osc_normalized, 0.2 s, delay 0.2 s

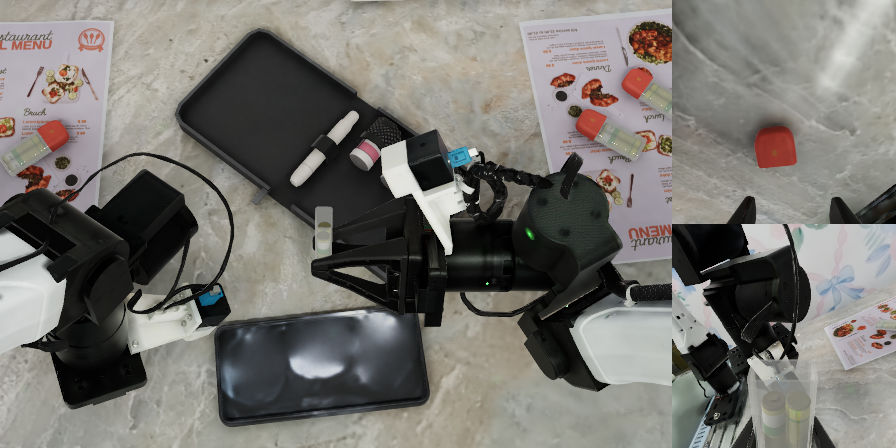R 235 -2 179, 0 100 -1, 90 -1 -44, 25. L 166 207 63, -11 16 -98, -93 -37 4, 41. Camera 3 -4 850, 36 0 -93, 0 -100 0

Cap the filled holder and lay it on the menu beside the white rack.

[-0.002, -0.001, -0.002, -0.003, 0.002, 0.002, 1.00, -0.002, -0.002, -0.001, 0.000, 0.000, 0.000, 0.09]
